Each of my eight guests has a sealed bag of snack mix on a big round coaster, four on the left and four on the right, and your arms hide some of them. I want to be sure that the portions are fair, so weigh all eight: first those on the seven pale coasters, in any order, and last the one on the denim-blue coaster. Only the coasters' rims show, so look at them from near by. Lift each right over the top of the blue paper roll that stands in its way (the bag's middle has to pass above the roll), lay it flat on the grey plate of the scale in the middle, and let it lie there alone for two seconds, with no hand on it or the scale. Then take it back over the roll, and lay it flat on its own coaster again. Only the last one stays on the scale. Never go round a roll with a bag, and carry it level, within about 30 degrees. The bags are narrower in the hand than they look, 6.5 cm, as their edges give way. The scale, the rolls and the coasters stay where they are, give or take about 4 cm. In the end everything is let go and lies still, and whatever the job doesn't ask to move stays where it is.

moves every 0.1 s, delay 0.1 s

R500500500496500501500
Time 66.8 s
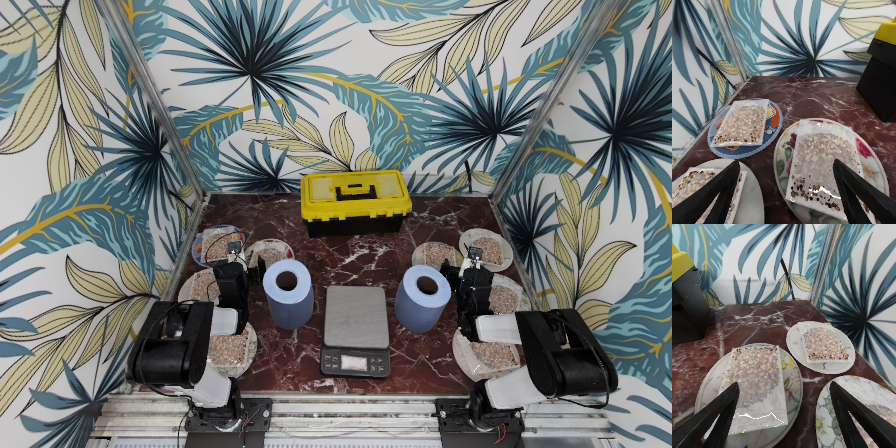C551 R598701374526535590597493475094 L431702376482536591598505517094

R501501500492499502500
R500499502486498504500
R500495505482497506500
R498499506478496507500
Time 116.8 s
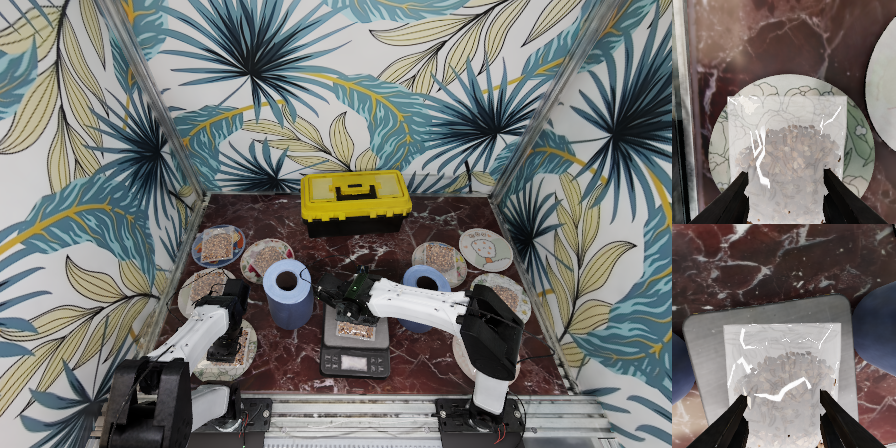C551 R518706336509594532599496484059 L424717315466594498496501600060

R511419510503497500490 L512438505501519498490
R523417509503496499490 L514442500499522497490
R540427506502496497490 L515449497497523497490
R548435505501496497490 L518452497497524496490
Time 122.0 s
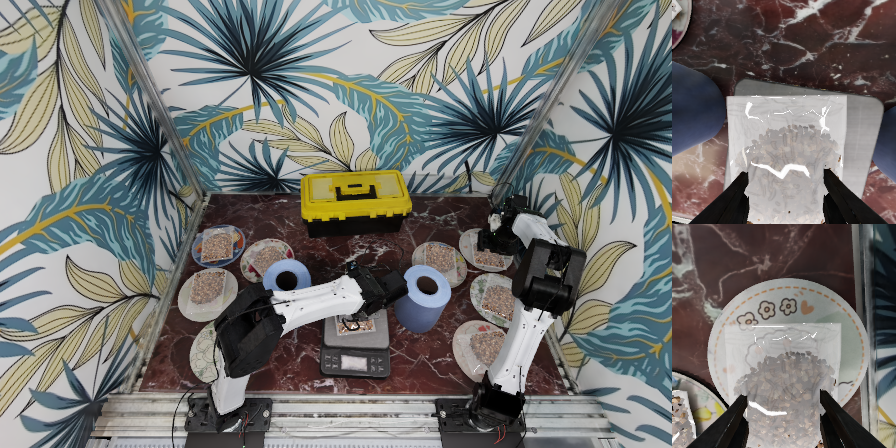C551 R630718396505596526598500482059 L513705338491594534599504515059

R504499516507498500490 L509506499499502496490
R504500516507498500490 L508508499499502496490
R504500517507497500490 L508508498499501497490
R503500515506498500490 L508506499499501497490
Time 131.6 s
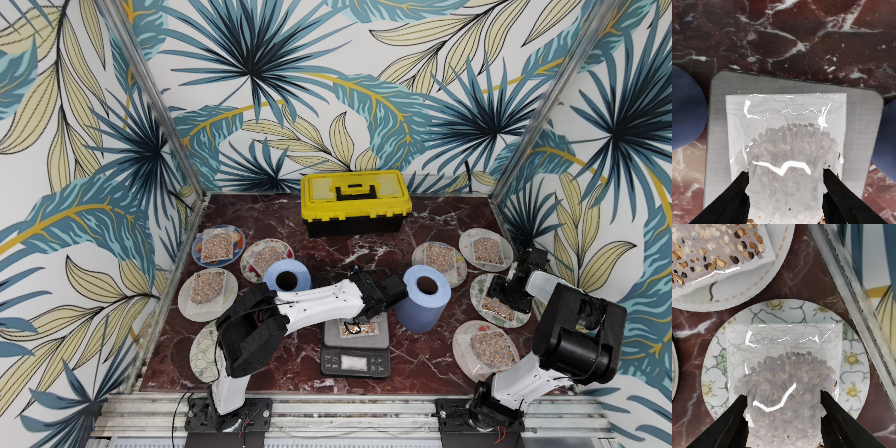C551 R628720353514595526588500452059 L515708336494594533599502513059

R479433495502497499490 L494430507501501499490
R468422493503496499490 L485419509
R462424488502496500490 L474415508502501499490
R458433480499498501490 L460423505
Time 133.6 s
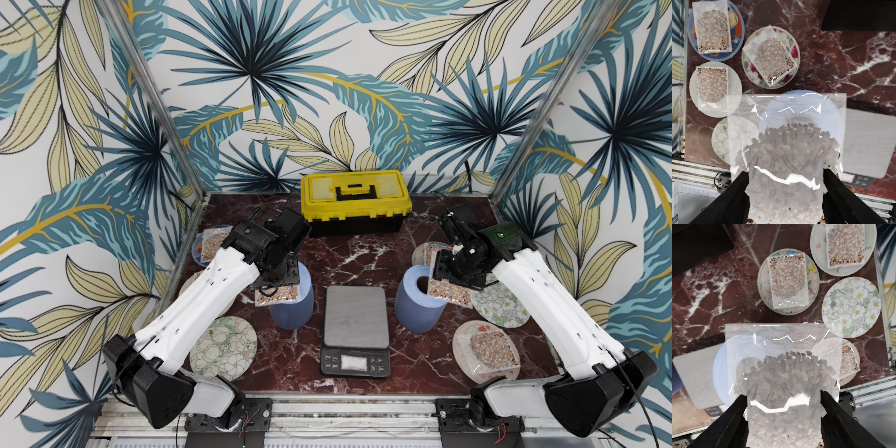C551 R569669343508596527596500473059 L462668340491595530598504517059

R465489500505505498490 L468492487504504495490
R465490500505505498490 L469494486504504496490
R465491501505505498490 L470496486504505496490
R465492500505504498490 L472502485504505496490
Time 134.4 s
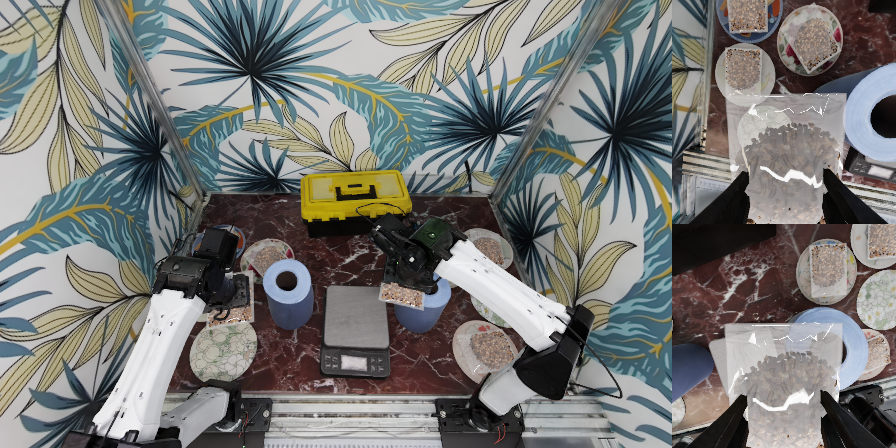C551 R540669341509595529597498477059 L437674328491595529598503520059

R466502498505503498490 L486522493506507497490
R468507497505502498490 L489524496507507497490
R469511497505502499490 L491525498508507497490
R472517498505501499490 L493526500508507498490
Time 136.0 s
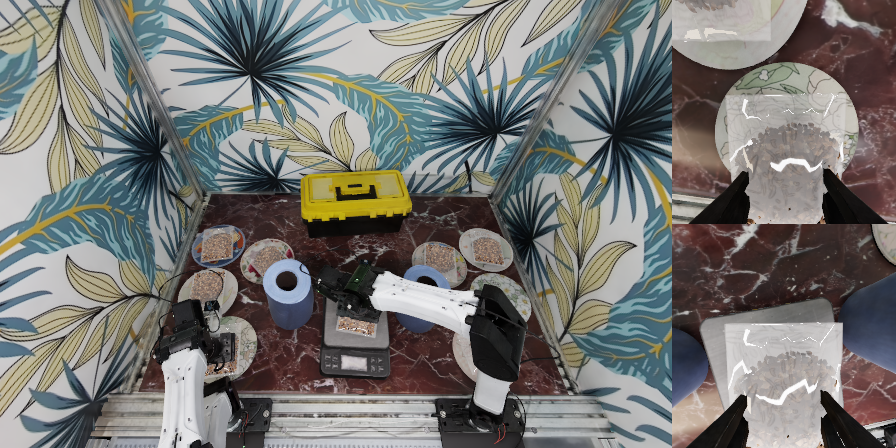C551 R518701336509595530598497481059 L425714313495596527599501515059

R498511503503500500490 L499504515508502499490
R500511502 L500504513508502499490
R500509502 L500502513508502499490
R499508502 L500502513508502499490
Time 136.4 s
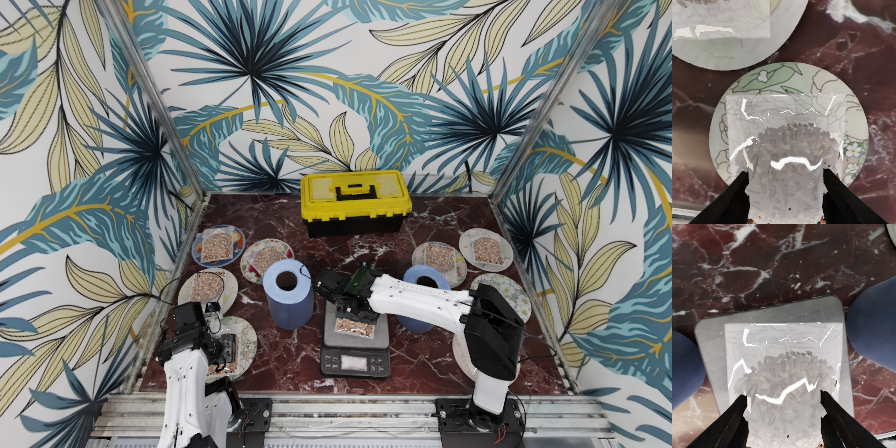C551 R517705336508595530598498481059 L425718313495596528599501514060

R500509502 L500501514508501499490
R500509502 L500502513507501499490
R501506501 L501499513507502499490
R500503501 L501498512506501499490
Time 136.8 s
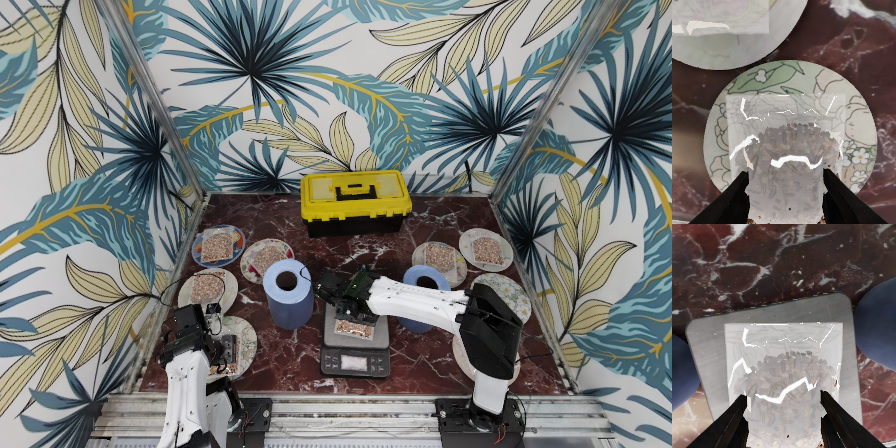C551 R517708336508595530598498481059 L424720314495595529599501514060

R501500501 L501498511506501499490
L502498510506501499490
R502500501 L502497510505501499490
R502500501 L502497509505501499490
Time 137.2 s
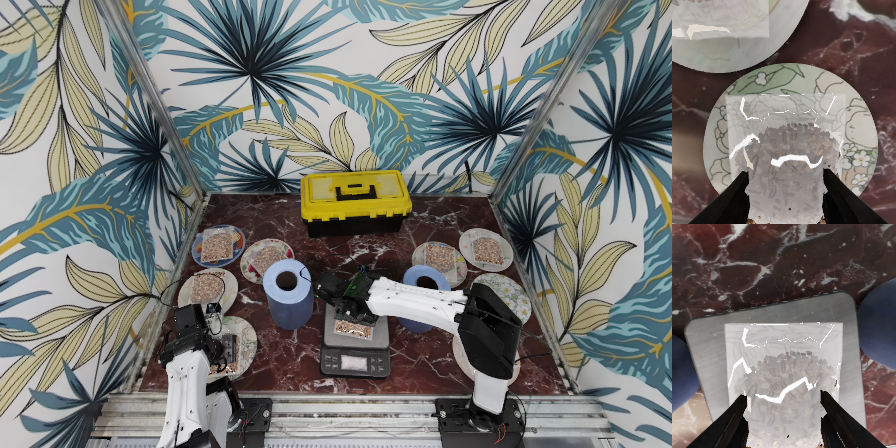C551 R517708337507595531598499481059 L424720314495595530599501514060

R502500501 L501497508505501499490
R502499501 L501498506504500499490
R502499501 L502498505503501499490
R502499501 L502498504
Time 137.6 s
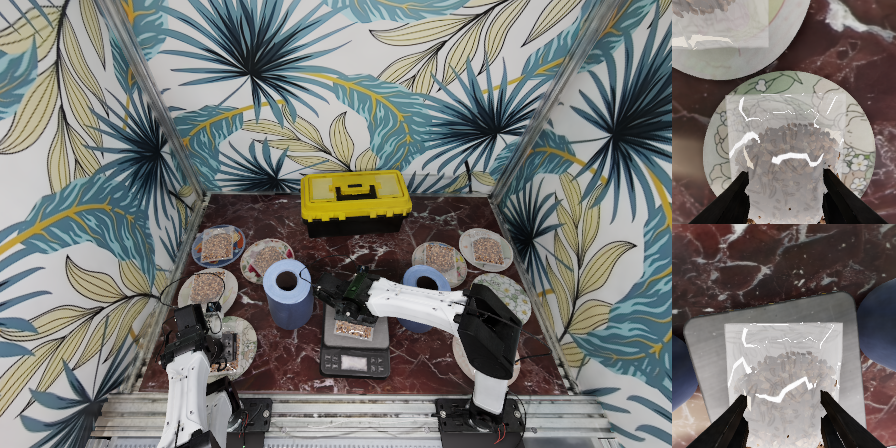C551 R517708336508595532598498482059 L424720316495594533599501513060

L501498503
hold
hold
hold
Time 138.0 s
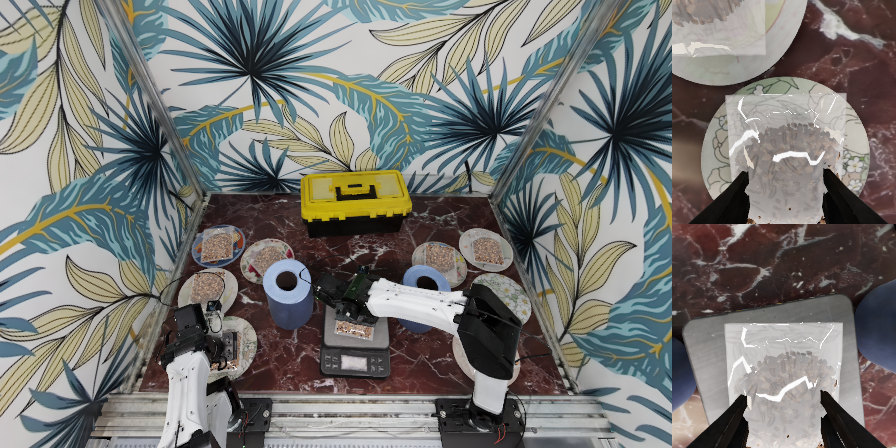C551 R517708337509594532598497482059 L425719317496594535599499513060

hold
hold
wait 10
R500499500500500501536 L499499500500499501536
R500499500500500501536 L499498500500500501536
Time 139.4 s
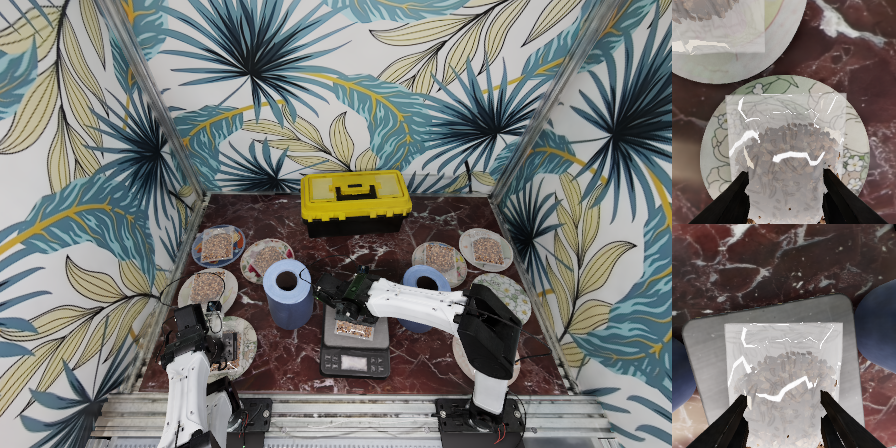C551 R517708337509594533598497481070 L425719316496594534599499513069

R499488500500500501523 L499486502500500500524
R499478500 L499475504
R498456500 L496468515501502499500
R497438501 L495469523500504498500
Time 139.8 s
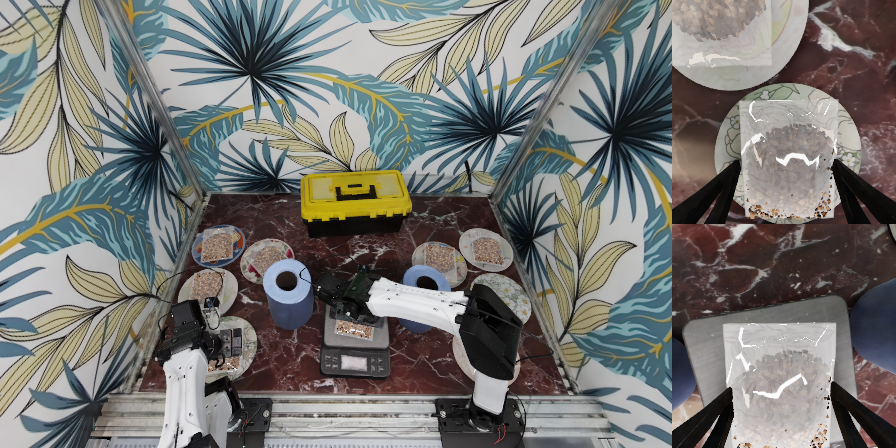C551 R517705337509594532598497481093 L423712319494593536599501513093

R499448500 L492481527498506496500
R503469497 L489490529498507496500
R507492494498500497500 L485496530500508496500
R504499496498500497500 L480497531502507497500
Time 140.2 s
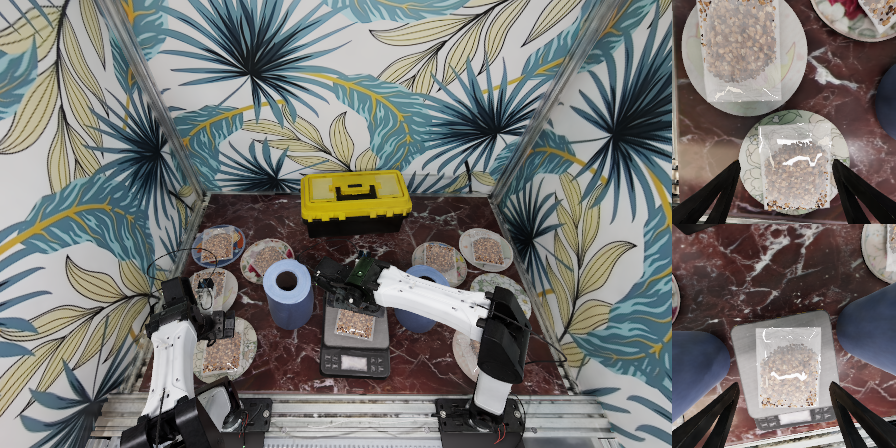C551 R517692337507594534598499481093 L419708327499595530600498509093

R501499498 L478495536504506499500
R498498499 L480496538504505500500
R497498500 L484496541504502501500
R497498500 L487496541503499502500
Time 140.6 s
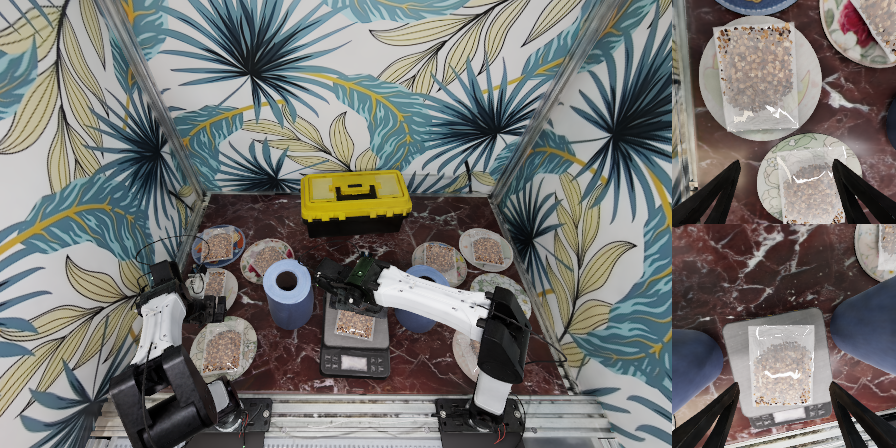C551 R518692337508594533598498481093 L412707336500595531600498506093

R498500500 L493497529503499502500
R499502500 L493497526502497502500
R499502500 L492498522501496501500
R499502500 L490498524500495500500
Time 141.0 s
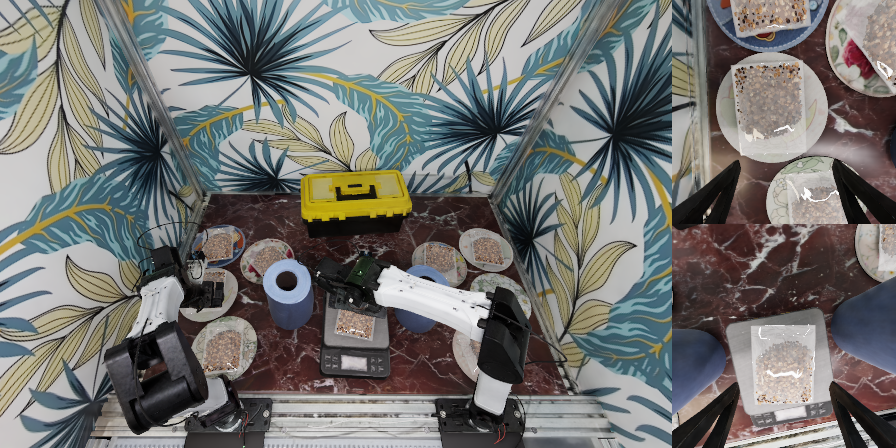C551 R517691337508594533598499481093 L409705347498594533600500507093

L493500517500496500500
L495500513
L496501511
L496500512
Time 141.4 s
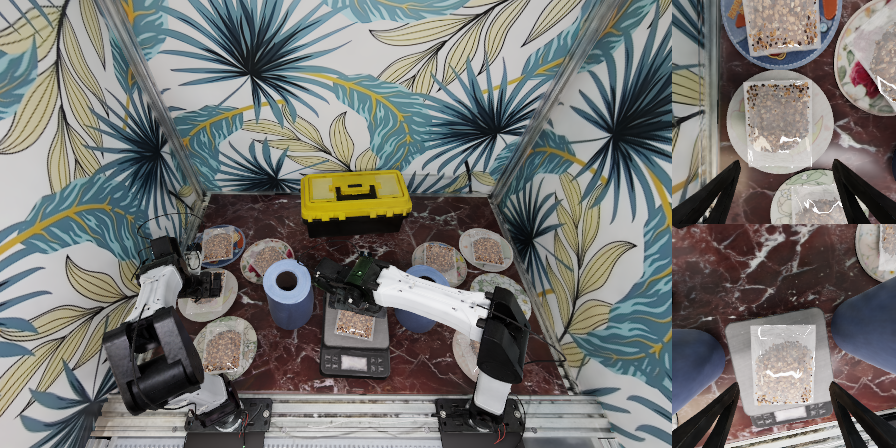C551 R517692337508594533598498481093 L406704352496594533599501510093

L497501511
L498502509
L499502508499499498500
L499503507
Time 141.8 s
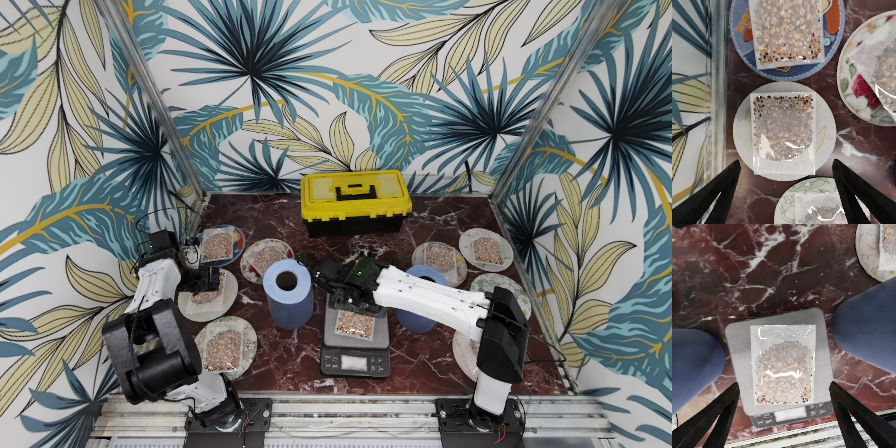C551 R517692337508594533598498481093 L404703355496594534599501511093

L499503506
L501503503
L502504501
L502504500
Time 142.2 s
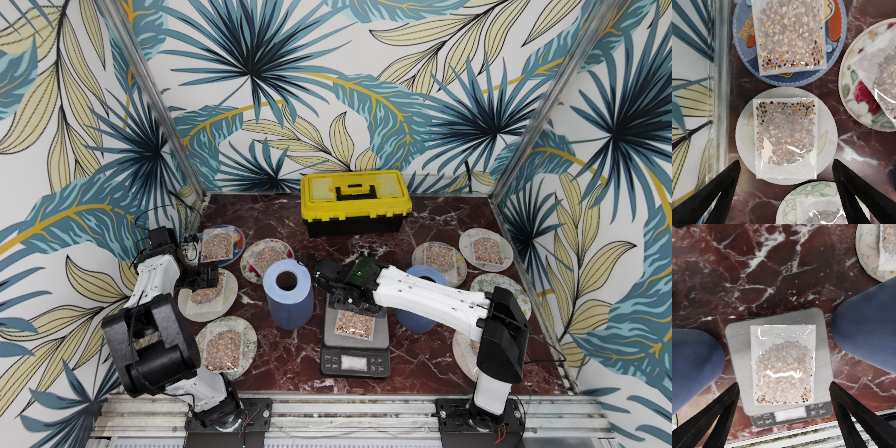C551 R517692337508594533598498481093 L403703357496594533599501511093

L502504500
L502504500
L502504501
L502503500
L502502501
L502500501
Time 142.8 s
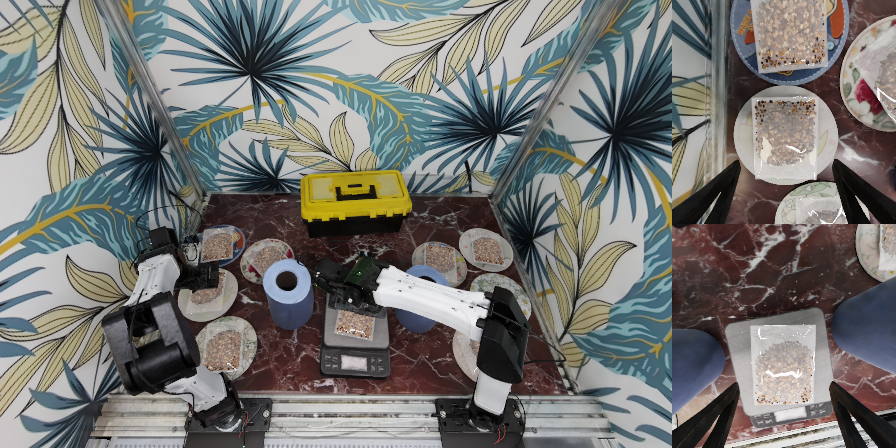C551 R517692337508594533598498481093 L403704357496595532599500512093

L502500501
hold
hold
hold
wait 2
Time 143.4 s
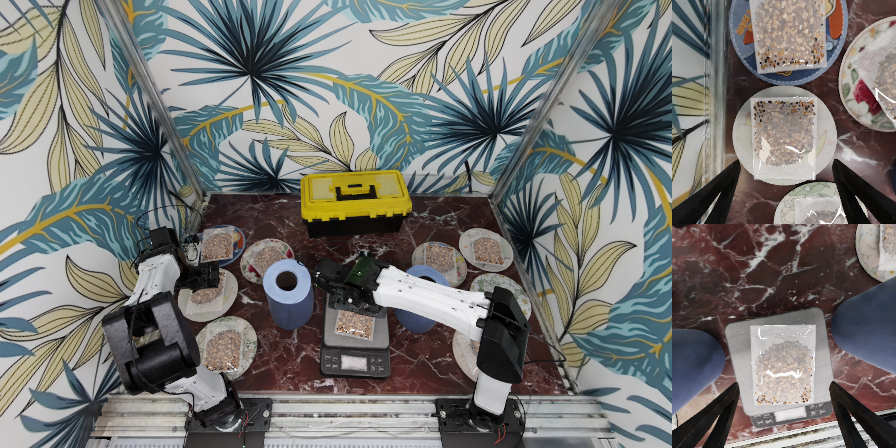C551 R517692337508594533598498481093 L404704357497594533599499512093

hold
R499513500 L499513501
R499524500 L498523502
R499532500499499500500 L497530502
R499526500 L499526499
R497520502 L499522499
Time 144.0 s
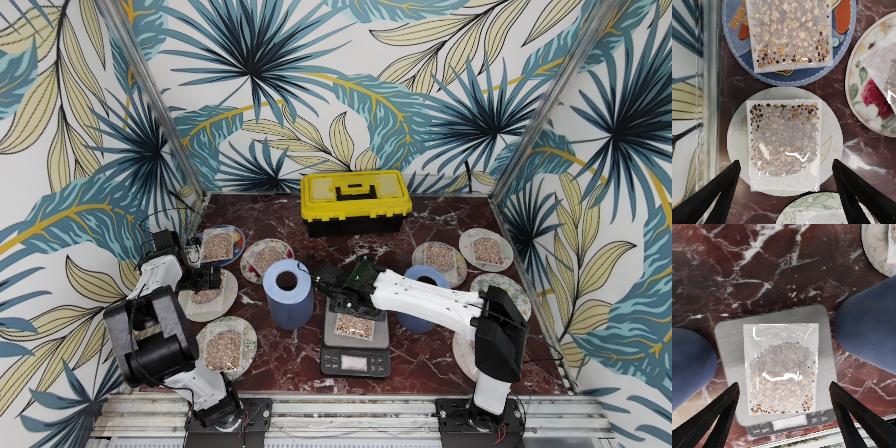C551 R518699336510594532598496481093 L404710358498595531599499512093

R497517502 L498518500
R499518502 L499519499
R500518501 L500519497
R500516501 L500517497
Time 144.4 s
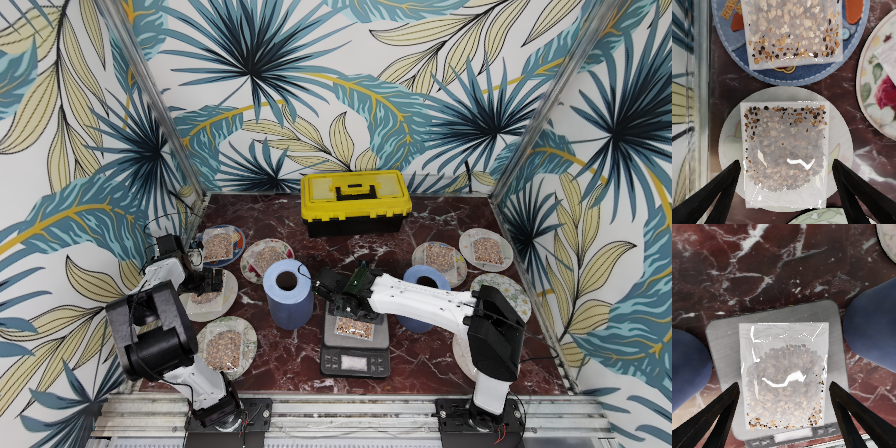C551 R517702336508594532598498481093 L403713359497594533599499512093

R501514501 L500515497
R501514501 L500515497
R501514501 L500515496
R502513501 L501515495
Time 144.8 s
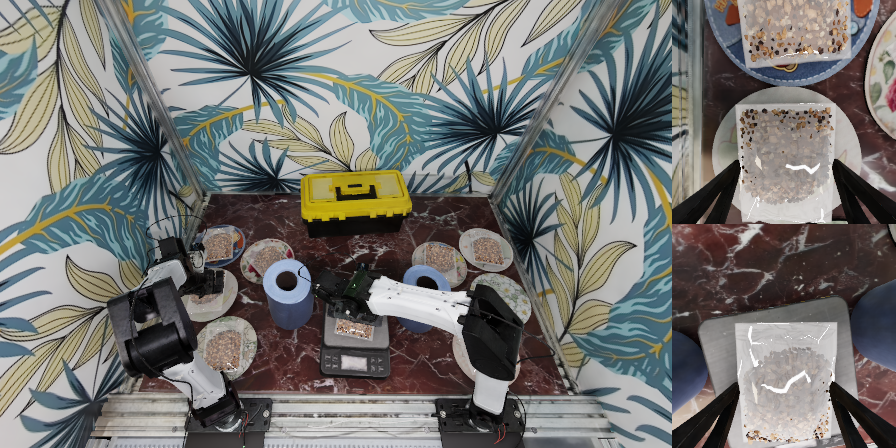C551 R516705337507594533598499481093 L403716359497594533599499512093

R503510500 L501512495
R503507500 L501509495
R503505500 L501507495
R503505500 L501507494
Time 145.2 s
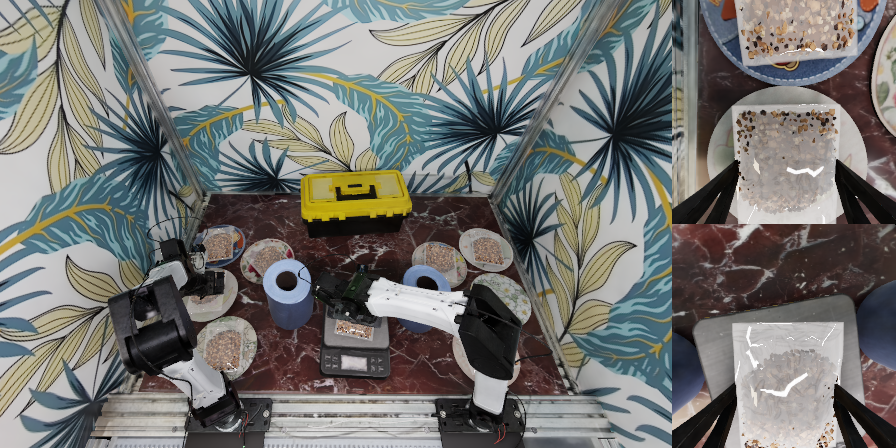C551 R516707337507594533598499481093 L403718359497594534599499512093

R504505500 L501507493
R504505500 L501506494
R504504500 L500503497
R502502501
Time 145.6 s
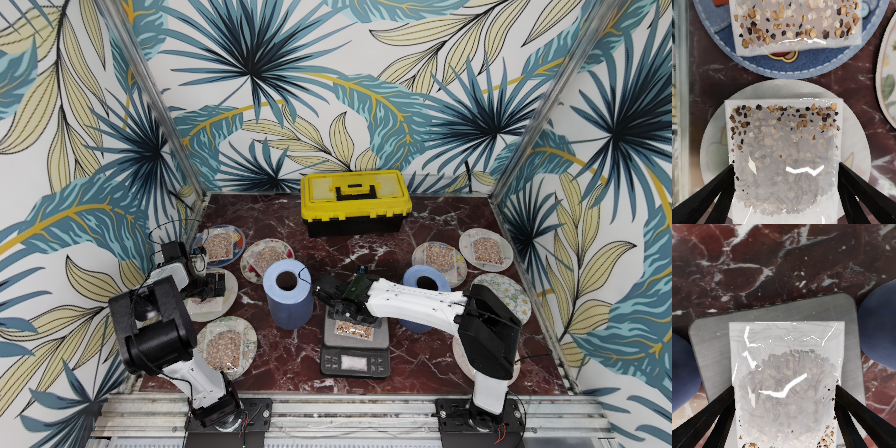C551 R517708336508594532598498482093 L403720358497595533599499512093

hold
hold
hold
R500500500500500500460 L500500499500500500460
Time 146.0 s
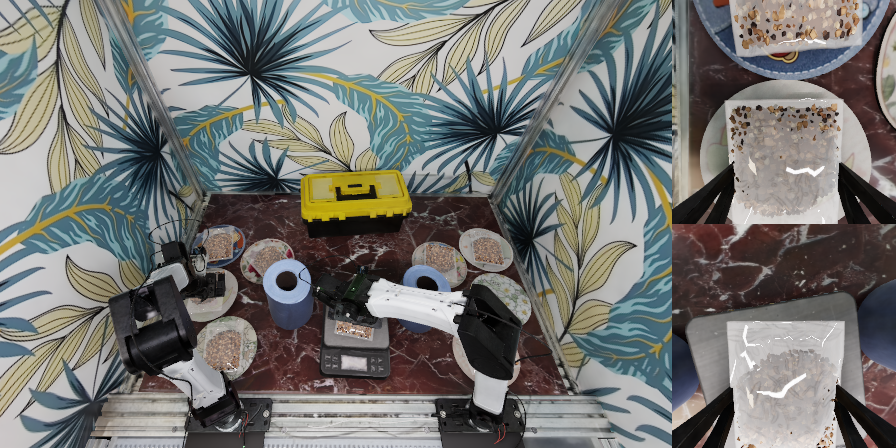C551 R517708336508594532598498482093 L403720358497594533599499512093

R500501500500500500460 L500500499500500500460
R501500500500500500471 L500500499500500500470
R501500500500500499486 L500500500500500500486
R501500500500500499487 L500500500500500500487
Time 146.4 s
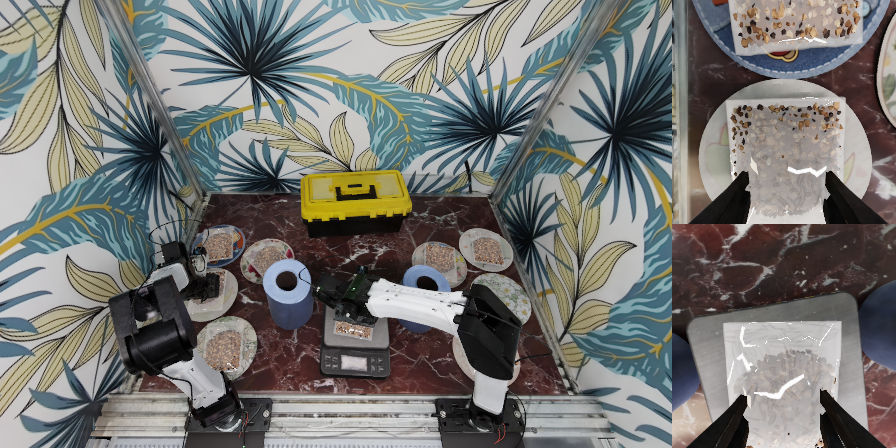C551 R516708336507594532598499482059 L403720358497594533599499512060

R501500500500500500487 L500500500500500500487
R501500500500500500487 L500499500500500500487
R501487500 L502487499
R501474500 L504475498
R503450502501501499490 L513455496
R502429505502502500490 L520436496
R511417506503503499490 L528425497503500502490
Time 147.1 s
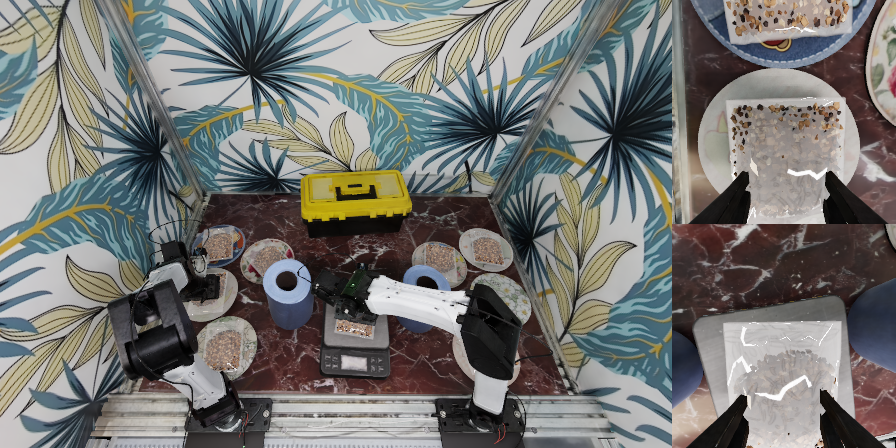C551 R516702337509595531598497482059 L406715356499595530599498511059

R524416505503504498490 L533426492502498501490
R543428502502506496490 L536434485499497500490
R554437501502506496490 L537439481497496499490
R553452500502505497490 L534447481497495500490
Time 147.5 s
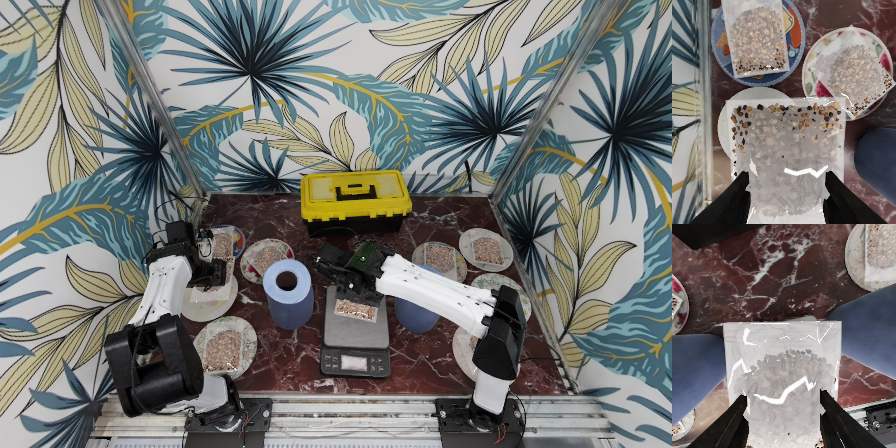C551 R519681340509594532598499478059 L417693356499594535600499507059

R545462500502503498490 L530452482498495500490
R536470501503502500490 L526458483498494500490
R537476501503502500490 L526461485499494501490
R541479501503502501490 L528462487500494501490
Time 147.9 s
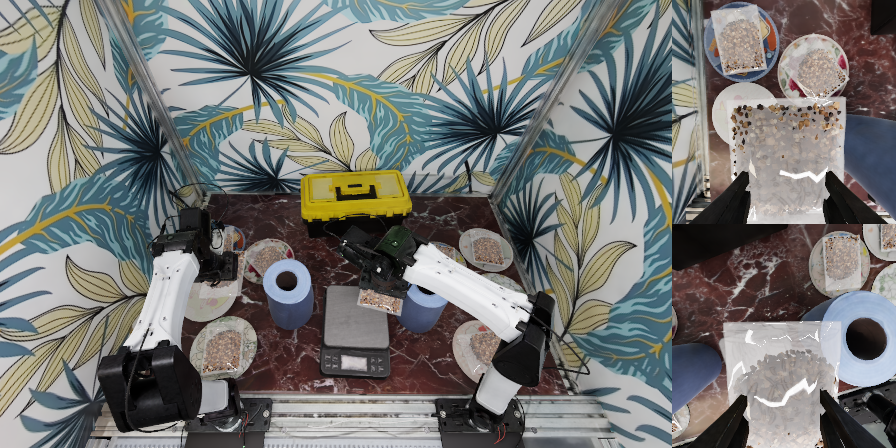C551 R533672340512594531596496473059 L430679352500595532600498506059

R533483500503501501490 L519470489501495501490
R534484500502501502490 L519473490501494501490
R535487500502501502490 L522475490502494502490
R541489500501501502490 L529475492503495502490
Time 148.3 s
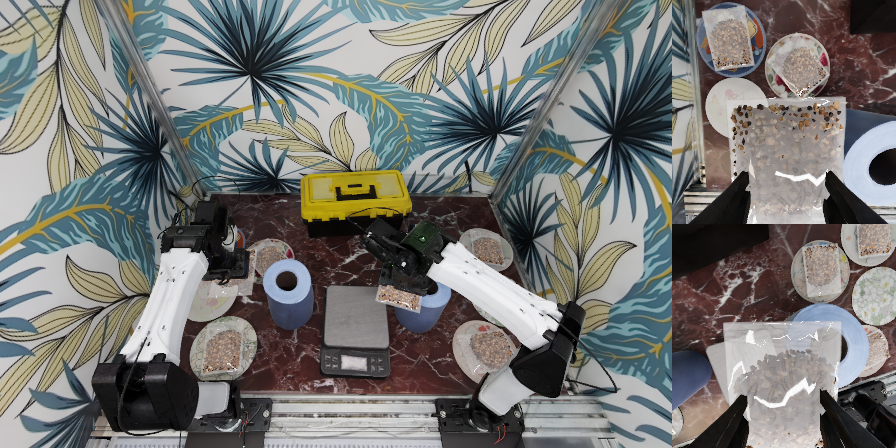C551 R545670341514594530595495470059 L439674349500596530600498506059

R543488501502502503490 L533476493504495502490
R541489501503501504490 L531478493504493502490
R540492501503500504490 L531480494504492502490
R539493501502500504490 L531482496504492502490
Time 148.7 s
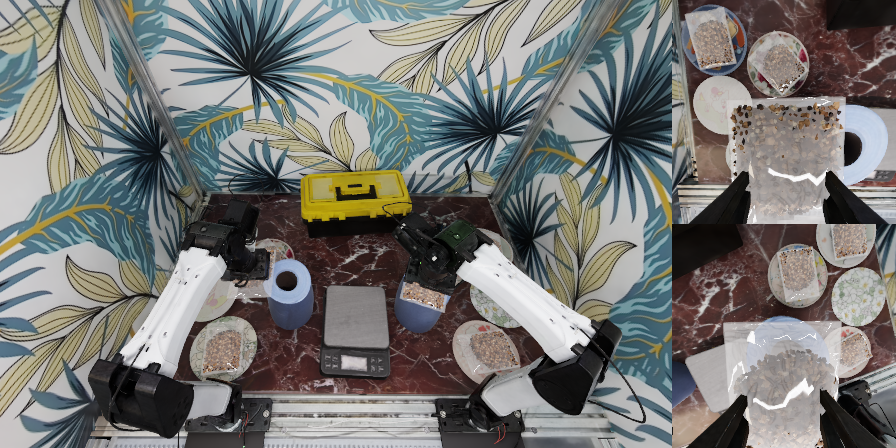C551 R561669341515595528593495465059 L453670346501595530600498504059

R538493502502499504490 L531485497503491502490
R537494503503499504490 L532488499503491502490
R536495503503498504490 L531488499503492502490
R536495503503498504490 L531488499504492502490
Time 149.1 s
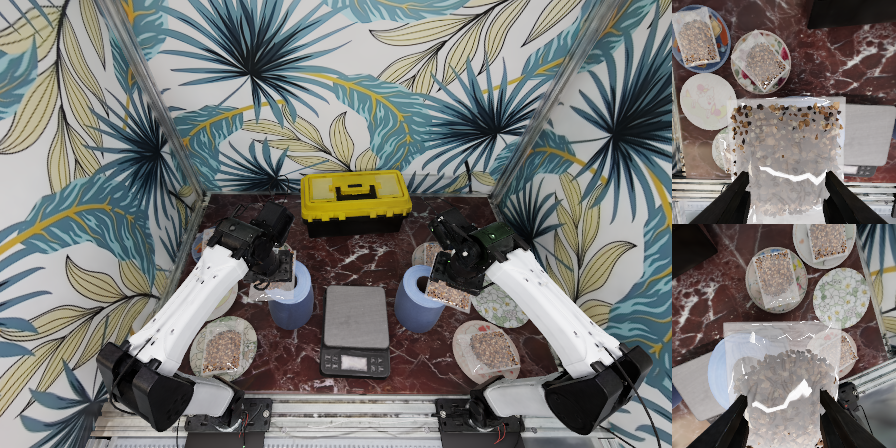C551 R576670341515596525592496460059 L467668344499596530600499504059

R536496505503497504490 L531487499505492502490
R535498506504497504490 L532489499505492502490
R534500507504496503490 L532490500504492502490
R532503508505496503490 L532492500504493502490
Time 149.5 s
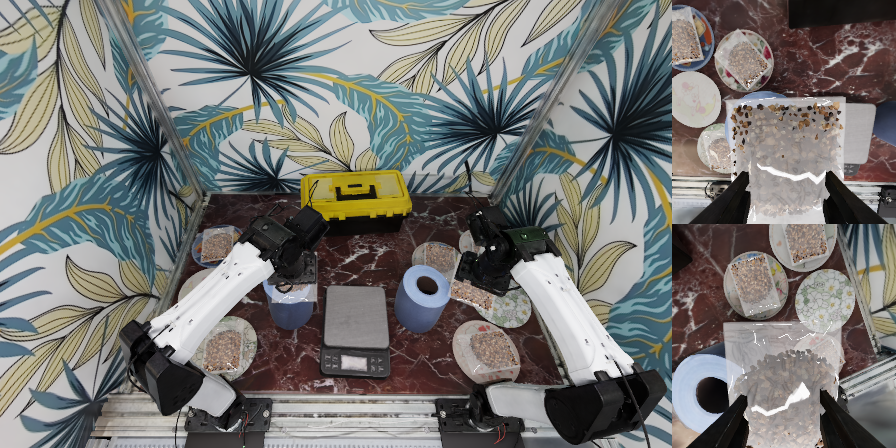C551 R590672341514596523590497456059 L481667342499595530600500505059

R532506510506497503490 L532493500504493502490
R530510513506497502490 L531496498505494502490
R528513515507498501490 L531498498505494502490
R526516518508498500490 L530503498505494502490
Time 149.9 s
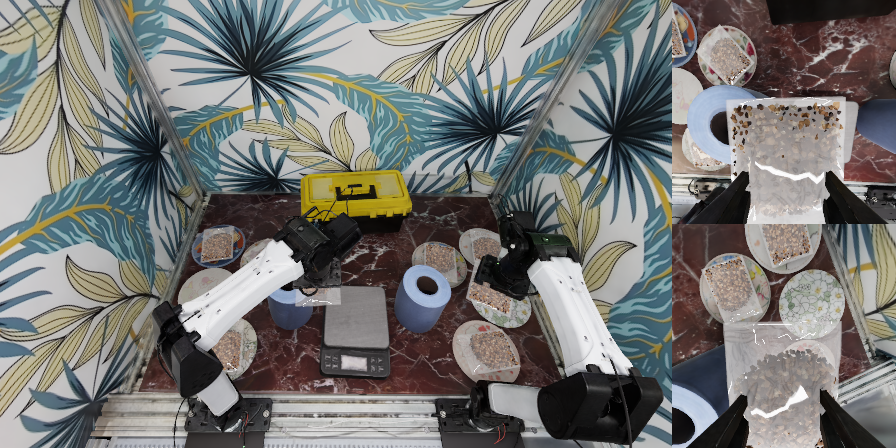C551 R602678341512597521589499454059 L494669340497595530600501505059

R525520520508499499490 L530506500505494501490
R525523522508500499490 L528511500505494501490
R525524524508501499490 L528514502505494500490
R525524525508502498490 L527518503506495499490
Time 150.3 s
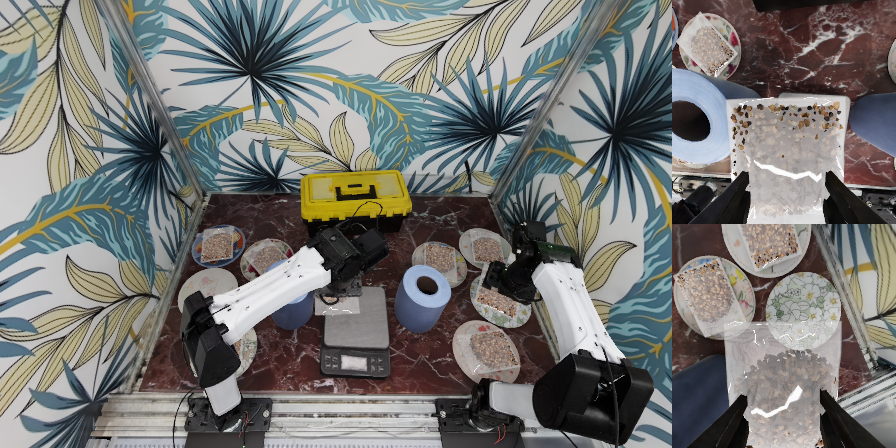C551 R611688343513597520587498451059 L504675338495595529600503507059

R525524526509502498490 L525522504506495499490
R525524526509502497490 L520527504506495499490
R526525525509503497490 L516532504505496500490
R525525526509503497490 L513535504505496500490
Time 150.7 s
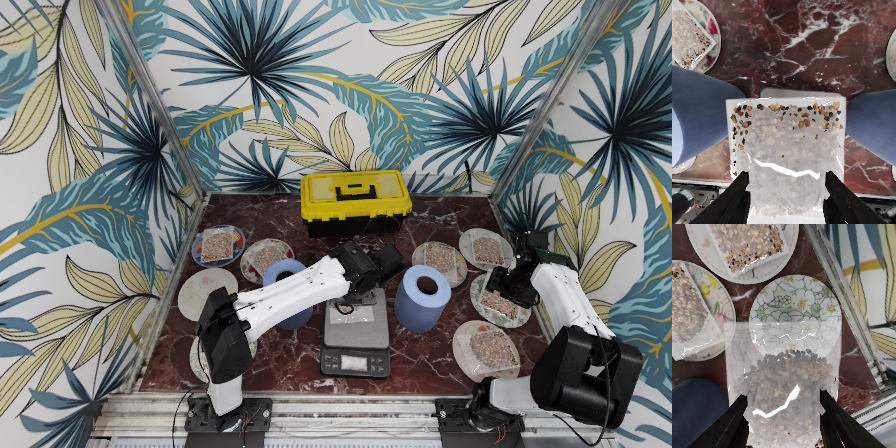C551 R618700346515597520585498447059 L511685336495595530600502508059

R526525526509503498490 L513535506505496499490
R518513523509502498490 L510522507505497499490
R516511522509502498490 L509520508505497499490
R513510521509501498490 L507518507505497499490
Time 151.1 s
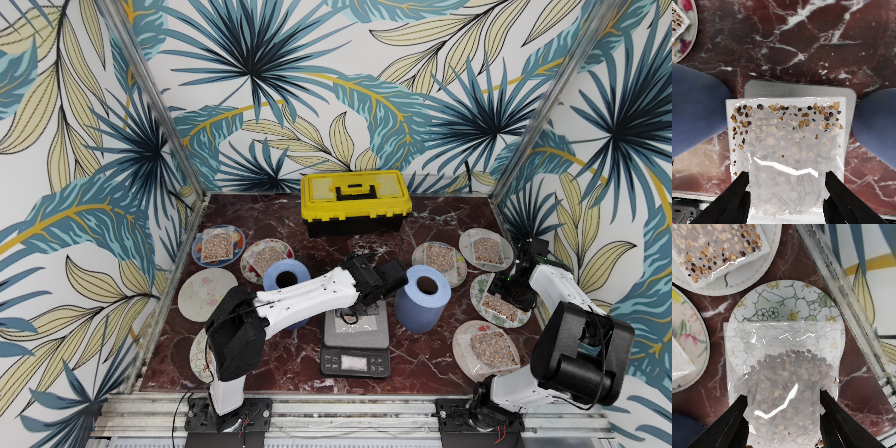C551 R624709349516596521583498444059 L514695336496595530600501509059

R513514518507501498490 L505521505505498500490
R510510515506501498490 L503515504504498501490
R508506514507500498490 L502512505504498500490
R507504514507500498490 L502509506505498500490
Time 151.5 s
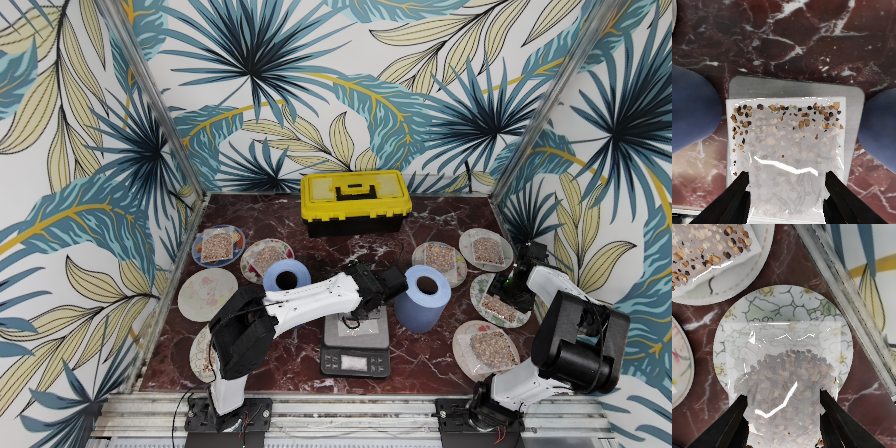C551 R626714350517596521582498443059 L515701336496595530600501510059

R507505513506500499490 L500510505504498501490
R506505512505500499490 L499509505504498501490
R505504512505500499490 L500508505504498501490
R504503511505500499490 L499508504504498502490
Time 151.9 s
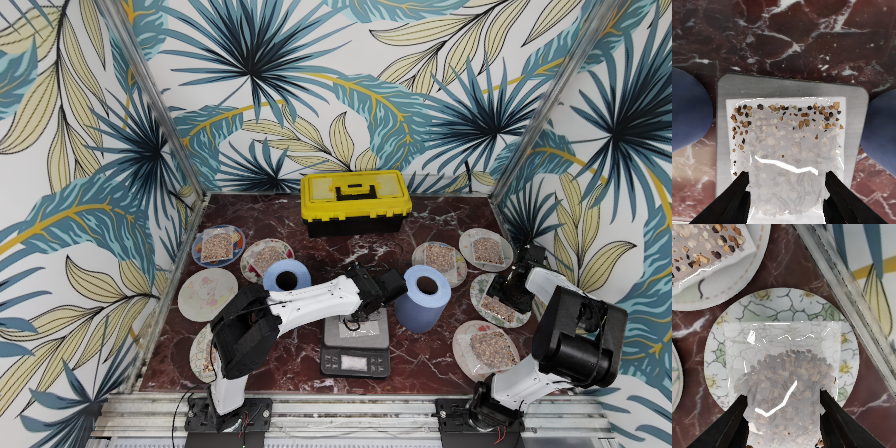C551 R627718351518596522582498442059 L516705336498595531600499510059

R504503511505500499490 L499508505504498502490
R504503510505500499490 L498508504503498502490
R504500510505500499490 L497505504503498502490
R503499509505500499490 L497502504503498502490
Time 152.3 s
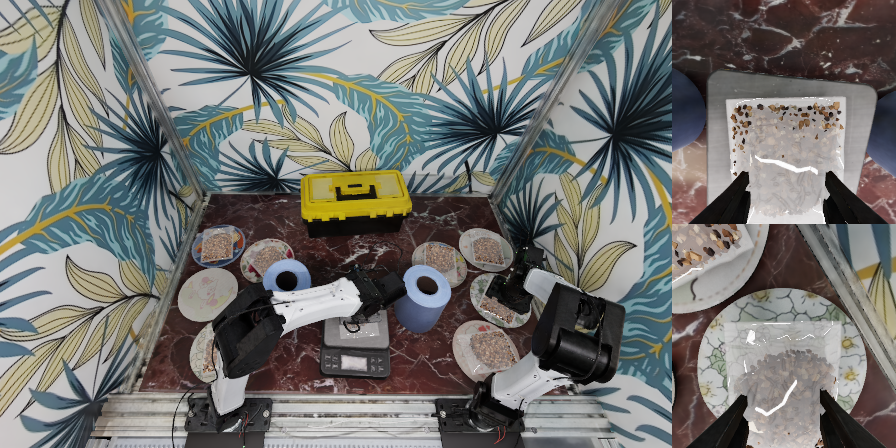C551 R628720352518596523582498442059 L516707336498595531600499510059

R502499508504500499490 L497500504503498502490
R502499507504500500490 L497500504503498503490
R502498507504500500490 L496500504503498503490
R502498507503500500490 L497500503503498503490
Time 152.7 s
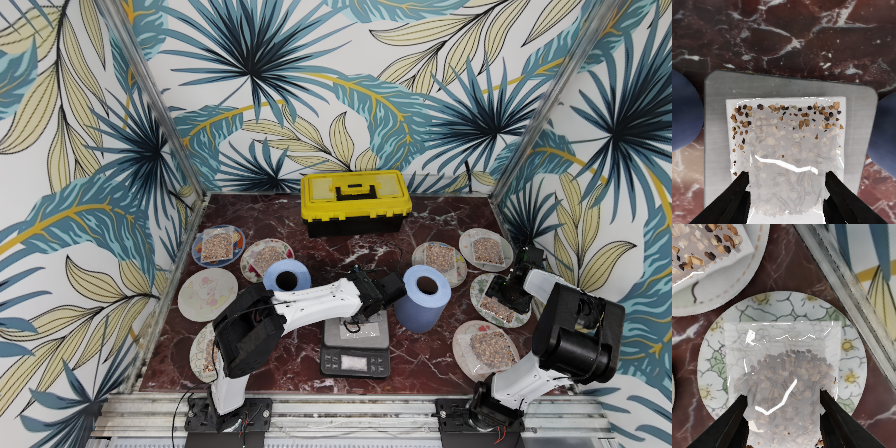C551 R628720353519595524582499442059 L516708337497595532599499510059

R501499506 L498498502502499502490
R501499505 L498498501
R501498505 L499498501
R501498504 L500498500
